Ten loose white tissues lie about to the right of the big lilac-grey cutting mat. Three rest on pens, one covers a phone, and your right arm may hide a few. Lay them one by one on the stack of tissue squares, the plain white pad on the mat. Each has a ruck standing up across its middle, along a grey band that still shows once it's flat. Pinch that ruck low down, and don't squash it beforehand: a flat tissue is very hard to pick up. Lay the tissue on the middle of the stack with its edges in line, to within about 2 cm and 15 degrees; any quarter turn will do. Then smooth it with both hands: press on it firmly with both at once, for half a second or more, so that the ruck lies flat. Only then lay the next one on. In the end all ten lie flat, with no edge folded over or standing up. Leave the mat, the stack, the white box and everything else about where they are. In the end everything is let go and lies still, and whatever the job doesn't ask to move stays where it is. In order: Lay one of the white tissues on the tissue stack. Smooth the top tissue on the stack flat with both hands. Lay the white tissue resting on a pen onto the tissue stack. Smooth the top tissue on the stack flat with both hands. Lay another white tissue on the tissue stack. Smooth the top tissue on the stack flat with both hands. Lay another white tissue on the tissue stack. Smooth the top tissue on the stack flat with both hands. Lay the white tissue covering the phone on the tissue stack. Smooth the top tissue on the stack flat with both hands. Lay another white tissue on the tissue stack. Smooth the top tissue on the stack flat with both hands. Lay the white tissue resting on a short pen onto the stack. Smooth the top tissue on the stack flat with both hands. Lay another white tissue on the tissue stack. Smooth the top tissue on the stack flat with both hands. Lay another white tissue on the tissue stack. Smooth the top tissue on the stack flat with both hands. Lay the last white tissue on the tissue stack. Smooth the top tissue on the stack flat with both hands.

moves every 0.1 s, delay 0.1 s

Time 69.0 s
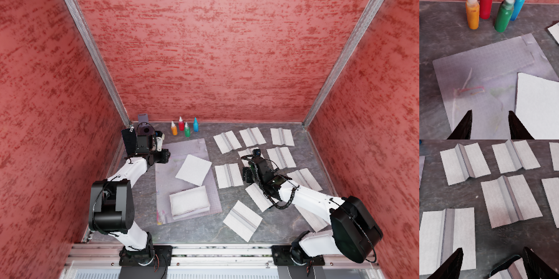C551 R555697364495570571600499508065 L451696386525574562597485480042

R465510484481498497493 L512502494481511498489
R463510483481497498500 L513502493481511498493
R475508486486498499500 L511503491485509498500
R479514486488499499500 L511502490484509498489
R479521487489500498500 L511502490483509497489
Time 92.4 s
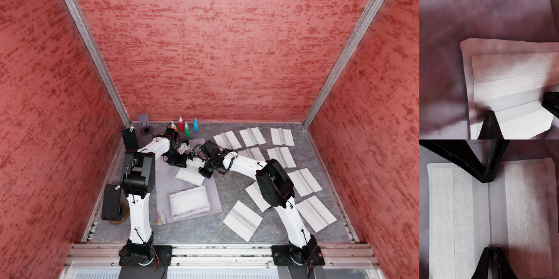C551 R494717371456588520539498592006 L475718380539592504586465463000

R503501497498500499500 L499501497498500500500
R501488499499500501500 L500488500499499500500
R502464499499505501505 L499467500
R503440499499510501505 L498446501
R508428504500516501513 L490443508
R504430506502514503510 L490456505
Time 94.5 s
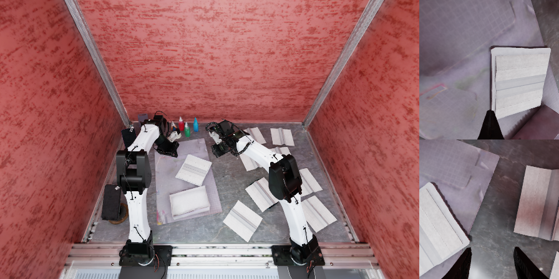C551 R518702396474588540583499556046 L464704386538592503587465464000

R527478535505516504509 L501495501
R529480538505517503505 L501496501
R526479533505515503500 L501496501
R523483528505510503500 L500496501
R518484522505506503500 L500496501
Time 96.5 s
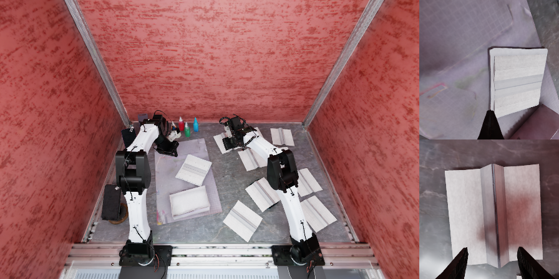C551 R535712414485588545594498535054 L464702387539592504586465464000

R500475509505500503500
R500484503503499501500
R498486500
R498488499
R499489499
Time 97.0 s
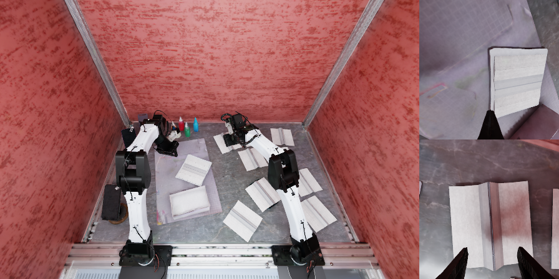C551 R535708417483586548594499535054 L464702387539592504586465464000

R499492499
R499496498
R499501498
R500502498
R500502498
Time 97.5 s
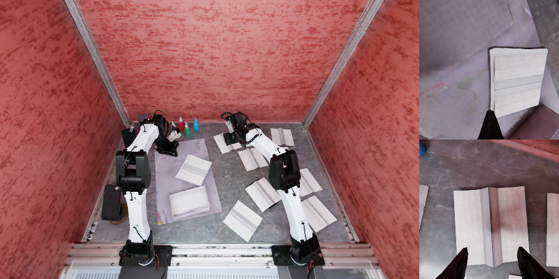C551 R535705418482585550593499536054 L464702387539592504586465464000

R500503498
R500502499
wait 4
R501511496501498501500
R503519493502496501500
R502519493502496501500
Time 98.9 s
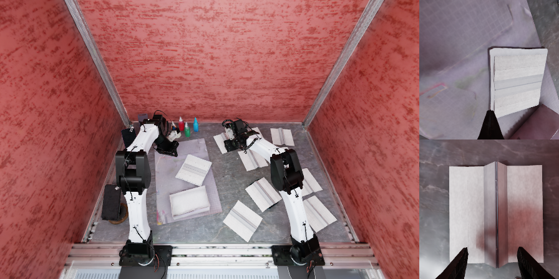C551 R536714413479585548591499541054 L464702387539592504586465464000

R501507505503499502500
R501508505
R502511505
R503514504
R504515503
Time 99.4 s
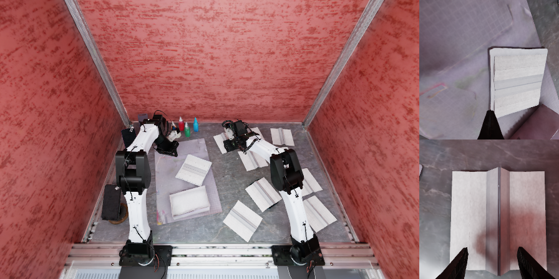C551 R535714414477583550591499542054 L464702387539592504586465464000

R505516501
R505516501
R505516500
R505515501
R505515500
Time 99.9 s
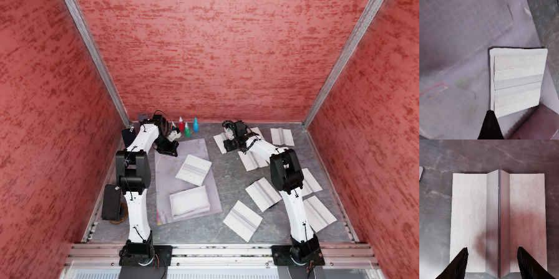C551 R535714415477583551590499543054 L464702387539592504586465464000

R504514500
R503512500
R501510500
R500510499
R500509498
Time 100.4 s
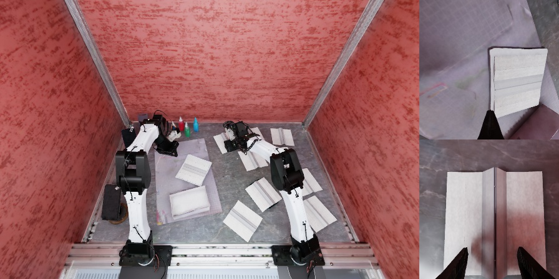C551 R536716415476582552591500542054 L464702387539592504586465464000

R500506498
R500502499
hold
hold
R500500499500500500460
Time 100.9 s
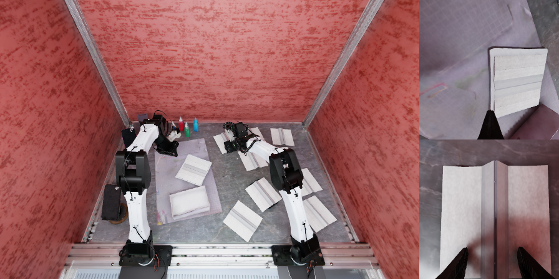C551 R536718415477583551591500542054 L464702387539592504586465464000

R500500499500500500460
R500501499500501500464
R502505496498501498485
R502505495497501498500
R502504495497501499500
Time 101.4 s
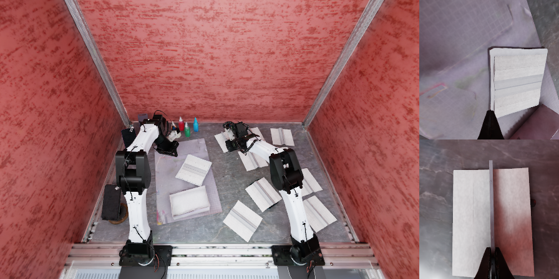C551 R535717416476582552591500542002 L464702387539592504586465464000

R502504495
R502504495
R502488495
R502472494
R503455491498498499498
R504440491499496499498
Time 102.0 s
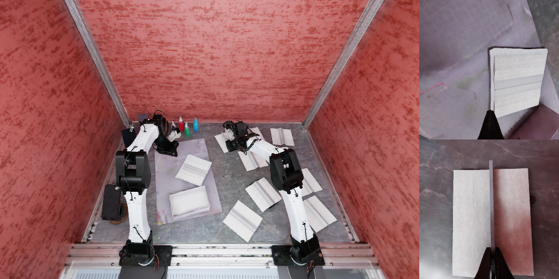C551 R536716415477584549591500542002 L464702387539592504586465464000

R504423487502489500498
R501426494505490502498
R502417492507486504498
R492424483507481504498
R482428471505476503498
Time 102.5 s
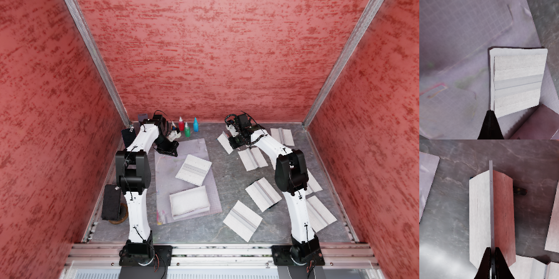C551 R538703408476588541586500550002 L464702387539592504586465464000

R470440467505476503498
R463449467506478504498
R457459467506480505498
R457466467506481505498
R461470468505483505498
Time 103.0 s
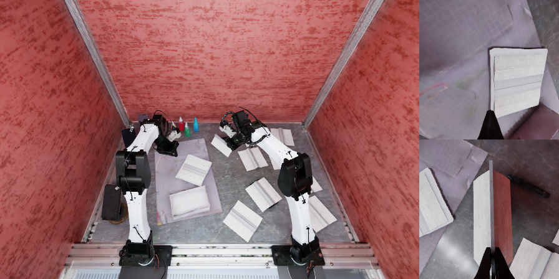C551 R529693396468589532572501569002 L464702387539592504586465464000

R463473469505483504498
R462472470505484505498
R461471469505483505498
R461471469505483506498
R461473470505483506498
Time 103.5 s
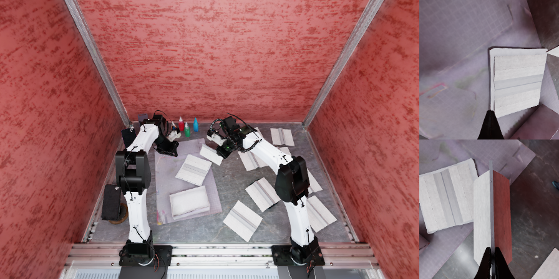C551 R516693383463590523558503582003 L464702387539592504586465464000

R460474472505484506498
R462475475505485506498
R470475483505488506498
R473480494505491507498
R476486502505494507498
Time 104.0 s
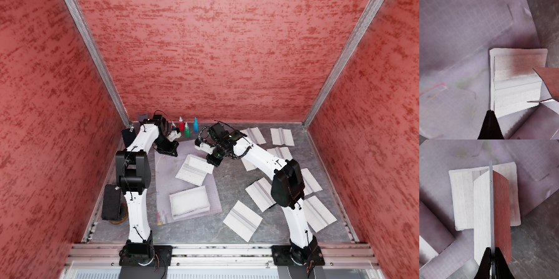C551 R504693371460591515543504590003 L464702387539592504586465464000

R476492505504496506498
R477496505504496506498
R477495505504496506498
R478491505505497507498
R478488507506497508498
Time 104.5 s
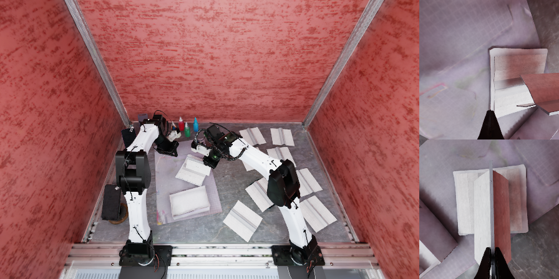C551 R501696370461591513541505591003 L464702387539592504586465464000

R478487508506498508498
R478488508506498507498
R478489508505498507498
R481487508505498507498
R483484508505499507498
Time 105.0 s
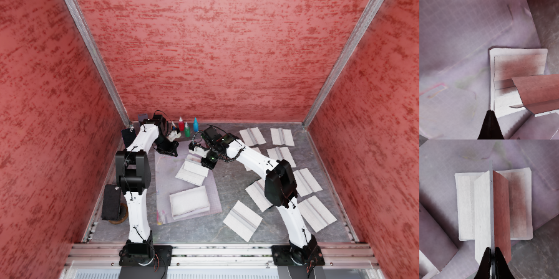C551 R498698370460591512539504592003 L464702387539592504586465464000

R485482508506499507498
R485481508506499507498
R485482508505499507498
R485482508505499507498
R487484507505499507498
R491491504503499505498
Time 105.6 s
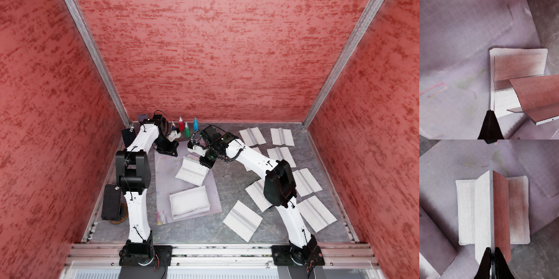C551 R496696371458589515539503592003 L464702387539592504586465464000

R496496501501499503498
R499498499
R500498499
R501499498
R502499498
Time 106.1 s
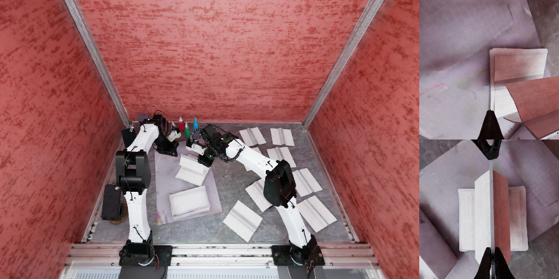C551 R494694372454587516538502593003 L464702387539592504586465464000

R502500499
R502499499
R502499499
R502499499
R502499499
R501498499
R501497500
R501497500
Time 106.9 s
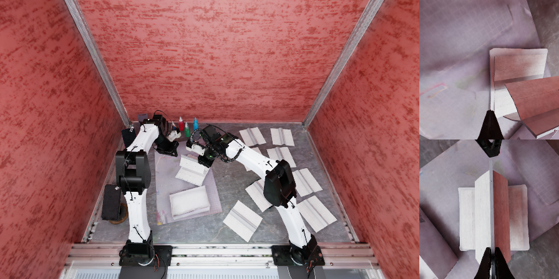C551 R494695372455588516538503593003 L464702387539592504586465464000

R501497500
R501510500
R501524500
R500521501
R497522504
R494517507503500503498
R495522506503500502498
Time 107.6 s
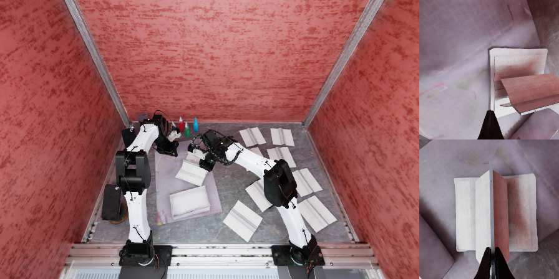C551 R495703371456589514538504593003 L464702387539592504586465464000

R495516505
R495514506
R495514505
R497518503
R497519502
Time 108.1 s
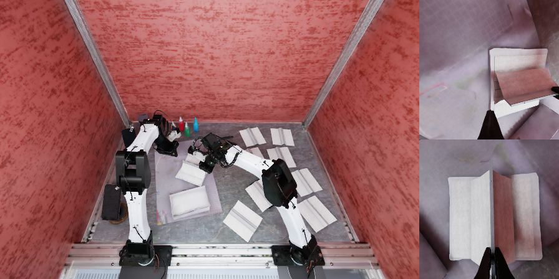C551 R495707371454588516538503593003 L464702387539592504586465464000

R497519503
R497519503
R498521502
R498522501
R498520501
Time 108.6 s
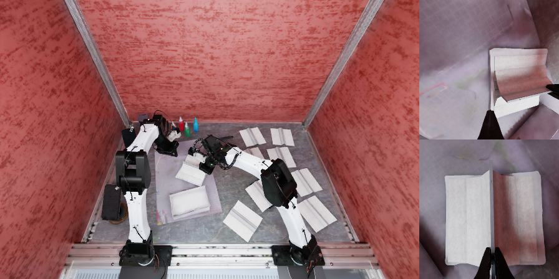C551 R495709371453587517538502593003 L464702387539592504586465464000

R498519501
R498518501
R499518501
R499519500
R499518500
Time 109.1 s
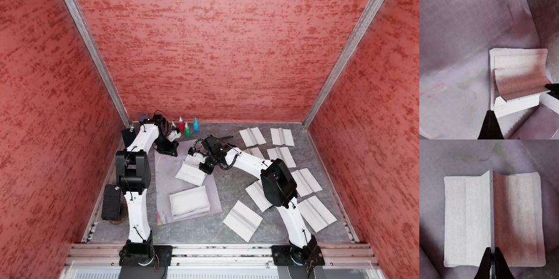C551 R494710372453586518538502593003 L464702387539592504586465464000

R500517500
R500512500
R500505500
hold
hold
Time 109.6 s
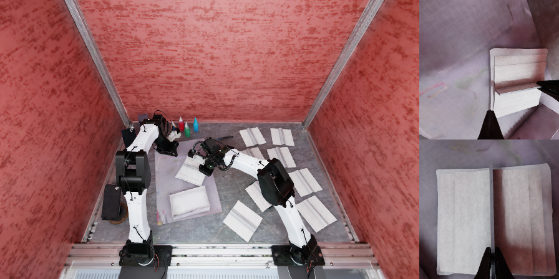C551 R494714372454588516537503593003 L464702387539592504586465464000

hold
hold
hold
R501500501500501500514
R501499501500501500512
R500500500500500500509
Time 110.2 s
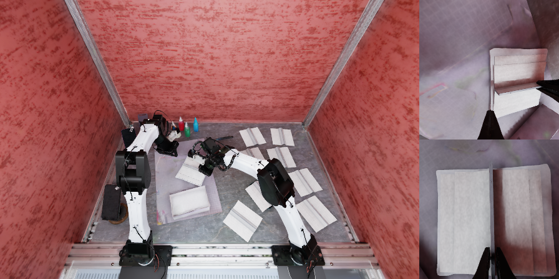C551 R494714372454587516538502593009 L464702387539592504586465464000

hold
hold
hold
R500500500 L509505496
L518510492
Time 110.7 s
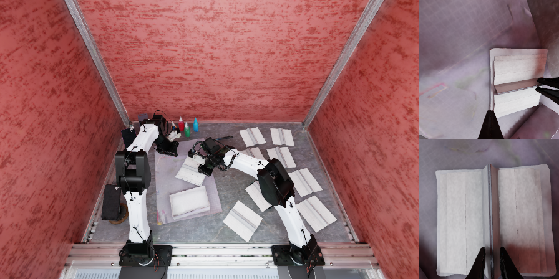C551 R494714372454587516538502592014 L464702387539592504586465464000

R500499500501500500500 L516510492
L519507492
L517501497504500500500
R500499500501500499500 L515502496504499500500
L512499498504499500500
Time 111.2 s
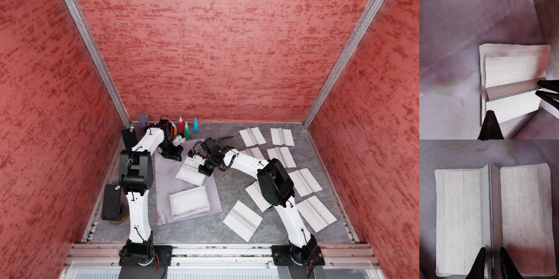C551 R494715372455588517538502592014 L470709383539592500586463465000

L510498499504499500500
L507498500504499500500
L507499499504499500500
R500498500501500500500 L507499499503500500500
R500498500 L507499499503500500500
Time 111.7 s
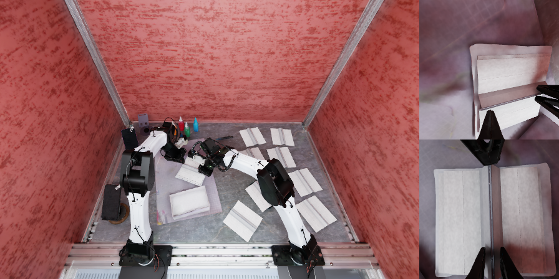C551 R494715372455588517538501592014 L473711382539592501586463465000

L507499499504500501500
L506500498503500501500
L504497498
R500498500 L503493501503500500500
R500498500 L501493500503500500500
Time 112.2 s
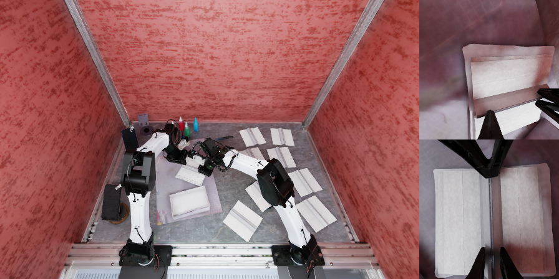C551 R494715372455588518538501592014 L475713381539592501586464465000

R500498500 L501493500
R501498500 L501493500
R500498500 L501494500
L501496500
hold
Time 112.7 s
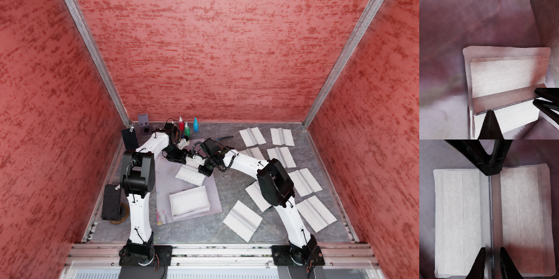C551 R494715372455588518538501592014 L475712382539592503586464464000

hold
hold
hold
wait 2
R501500500500500500494 L500505499
R500501500500500500494 L500510499
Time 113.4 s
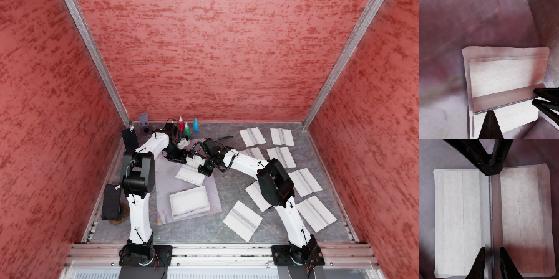C551 R494715372455588518538500592013 L475712381539592504586465464000

R501505500 L500515499
R501511499 L500517501
R501511499 L500514501
R501513499 L500517500
R501515499 L500520500
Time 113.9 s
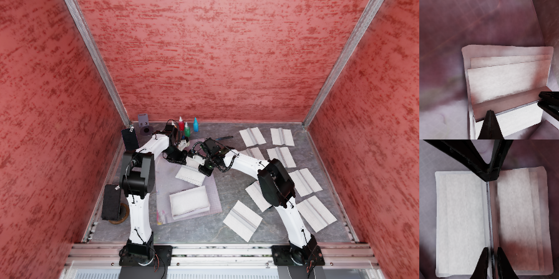C551 R494714372455587519538500592008 L475714381539592504586465464000

R502516499 L500521500
R503518498499500498500 L499523499
R503521498498500497500 L499526497496500501500
R504524497498500496500 L499529496496500501500
R505527497497501495500 L498531495495501502500
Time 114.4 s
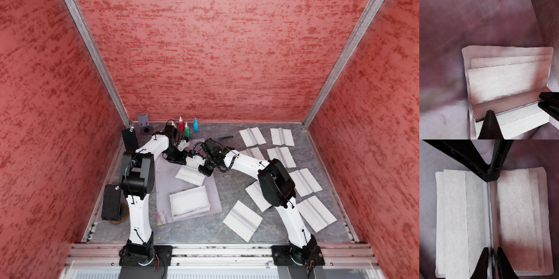C551 R494714372454587519538500592008 L475714381539592506586465463000

R506527496497500495500 L498532495495501502500
R505527496497500495500 L498532495494501502500
R505527496497500495500 L498532495494500502500
R505527496497500495500 L498532495494500502500
R505527496497500496500 L498532495494500502500
R505527496497500496500 L498532495494501502500
R505526496497500496500 L498532495494501502500
R505526496497500496500 L498532495494501502500
R505526496497500496500 L498532495494500502500
R505526496497500496500 L498532495494500502500
R505526496497500495500 L498532495494500502500
R505526496497500495500 L498532495494501502500
R505526496497500496500 L498532495494501502500
R505526496497500496500 L498532495494501502500
R505526496497500496500 L498532495494500502500
R505526496497500495500 L498532495494500502500
R500500500500500500500 L500500500500500500500
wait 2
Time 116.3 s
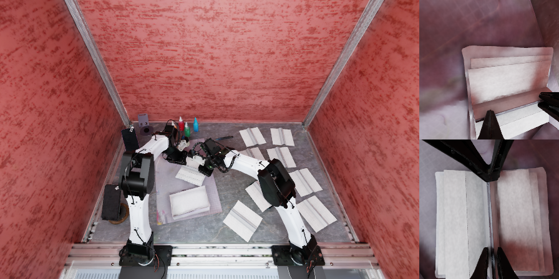C551 R494714372454587520538499592008 L475714381539592506586465463000

L500502500
L500502500
L500502500
L500502500
L500502500
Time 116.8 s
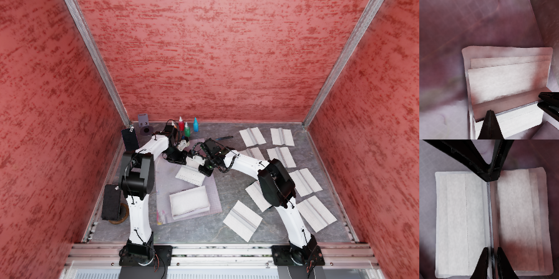C551 R494714372454587520538499592008 L475713381539592506586465463000

R501500500499500499508 L500499500498500500500
R501498500499500499508 L500496500497500501500
R501497500498500498506 L500493500496500501500
R500496500 L500494501496500501500
R498494502 L500499500497500500500
R496495503 L499504497496499500500
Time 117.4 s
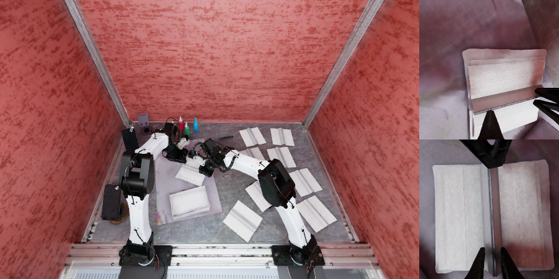C551 R495714371457588519539499592015 L475710382539592506586466463000

R496495503 L499506497496499500500
R495495504 L499506497496500500500
R495495504 L499506498496500500500
R495496504 L499506499
R498500502 L500503500
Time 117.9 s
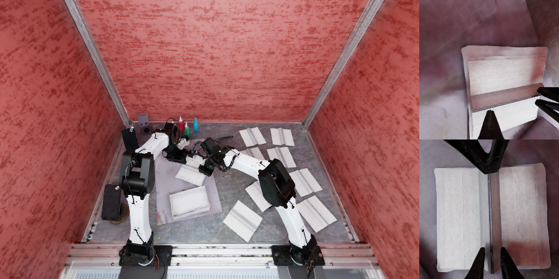C551 R495713372456588519539499592015 L475711381539592504586465464000

R499503499
R500504498 L500498502
R500502498 L500498502
hold
hold
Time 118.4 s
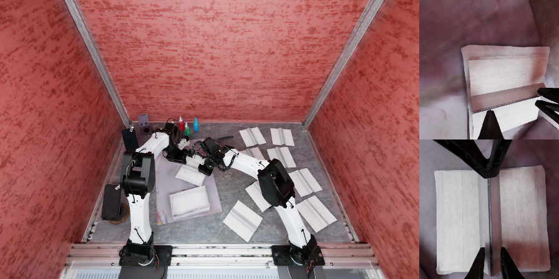C551 R494713372456588519539499592015 L475712381539592503586465464000

hold
hold
R500502500500500501493 L501506500
R501503500500500500493 L501512500
R500507500 L501517500
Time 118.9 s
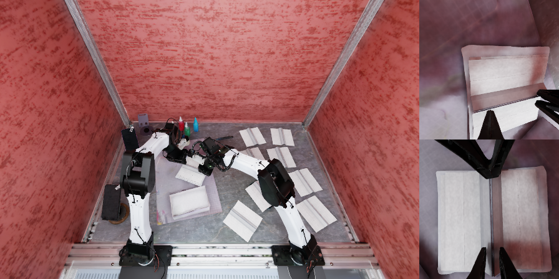C551 R494713372456588518538500592010 L475712381539592503586465464000

R500511500 L500521499
R501513500 L500522498
R501515500 L500520498
R501512500 L500516498
R501512500 L500514496
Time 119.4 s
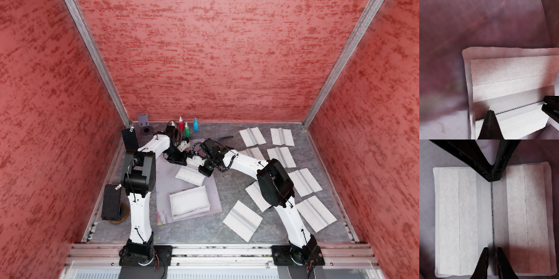C551 R494715372456588518538500592008 L475717382539592503586465464000

R501511500500501500500 L500513496499500501500
R502513499500501499500 L499513495
R502514499 L498514494498500501500
R504516499500501498500 L497516494
R505517498499501497500 L498517493497501501500
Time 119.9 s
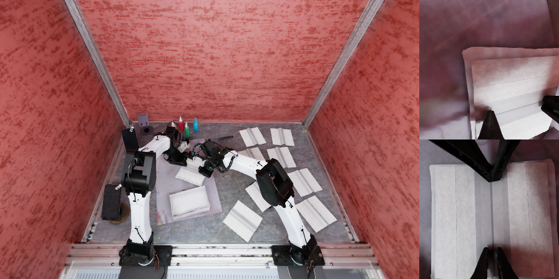C551 R494717372456588518538500592008 L475718382539592503586465464000

R506517498499501497500 L498517493497501501500
R506517498499501497500 L498517493497500501500
R506517498499501497500 L498516493497500501500
R506517498499501497500 L498516493497501501500
R506517497499501496500 L498516494497501502500
R506517497499501496500 L497516494497501502500
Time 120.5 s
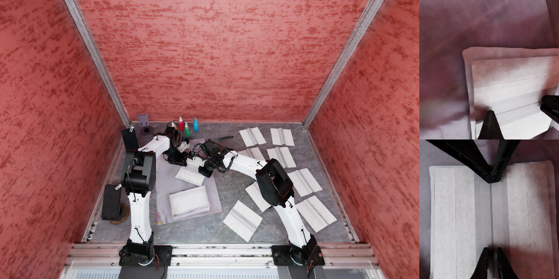C551 R494717372455587519538500592008 L475718382540592503586464464000

R506516497498501496500 L497516494497501502500
R506516497498501496500 L497516494497500502500
R506516497498501496500 L497515494497501502500
R506516497498501496500 L497515494497501502500
R506515497498501496500 L497516494497501503500
R506515497498501496500 L497515494497501503500
R506515497498501497500 L497515494497501503500
R506515497498501497500 L497515494497501503500
R506515496498501496500 L497516494497501503500
R506515496498501496500 L497515494497501503500
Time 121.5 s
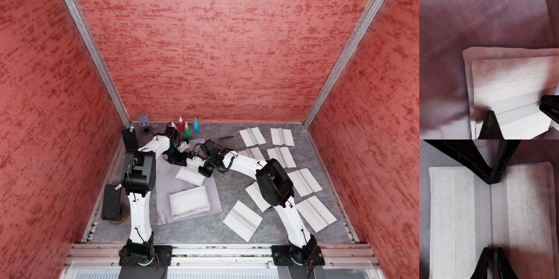C551 R494717372455587519538500592007 L475718382540592503586464464000

R506515496498501496500 L497515494497501503500
R504502498498500498500 L498503497499500502500
R501489500499500500500 L499491499500500502500
R502465500499505500500 L499470500
R502441500499509499500 L498449500
R510431502500515500511 L490446505
R515424505502519502511 L482453506
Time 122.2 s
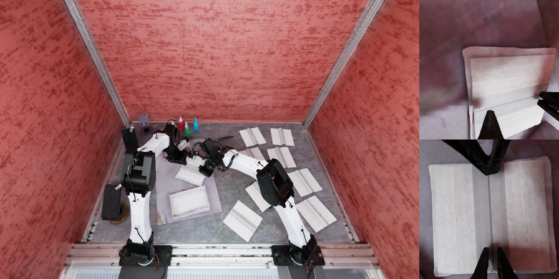C551 R495714372458589518542501591009 L475713382540592502586464465000

R521429502503520503507 L478465502
R530441506503519503508 L473476501
R538454508504518504508 L473484503
R548468510503518503500 L474491505
R540473512503516503500 L480493504
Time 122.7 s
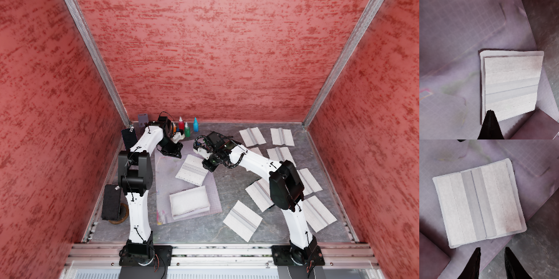C551 R504702371464590524558501582025 L468704386539592504587464465000

R535471516506515505507 L488491503
R533468516508514506507 L494488501
R539468515508515506505 L497486501
R531466517509513507500 L497487502
R531467518509514507508 L497487502
